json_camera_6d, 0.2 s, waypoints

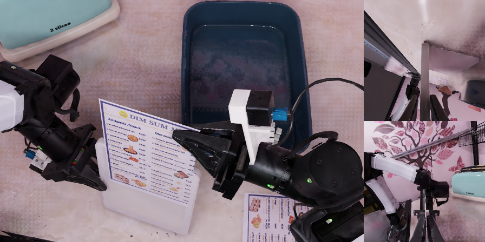R 2 17 546, -93 -35 5, 31 -73 61, 0. L -140 104 728, 57 66 49, 32 -73 61, 14. Camera 808, 0 -38 -93
{"right": {"position": [0.002, 0.017, 0.546], "rotation": [0.179, -0.590, -0.788, 0.308, -0.727, 0.614], "gripper": 0.000}, "left": {"position": [-0.140, 0.104, 0.728], "rotation": [-0.756, 0.198, 0.624, 0.316, -0.725, 0.612], "gripper": 0.014}}

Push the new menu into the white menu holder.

{"right": {"position": [0.000, 0.034, 0.567], "rotation": [0.204, -0.574, -0.793, 0.311, -0.730, 0.609], "gripper": 0.000}, "left": {"position": [-0.142, 0.104, 0.730], "rotation": [-0.770, 0.184, 0.610, 0.312, -0.726, 0.613], "gripper": 0.000}}
